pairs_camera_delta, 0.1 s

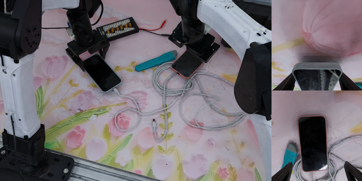R 179 -119 816, 20 34 92, 73 57 -37, 87. L -142 -94 868, 10 63 77, 79 -52 32, 73. Camera 720, -1 -52 -85

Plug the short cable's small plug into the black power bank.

R: position x=+0 y=+0 z=+1 rotation rx=+0.2 ry=-0.2 rz=-0.1 grip=-1 | L: position x=+0 y=+4 z=+6 rotation rx=+0.0 ry=+0.3 rz=+0.0 grip=-42
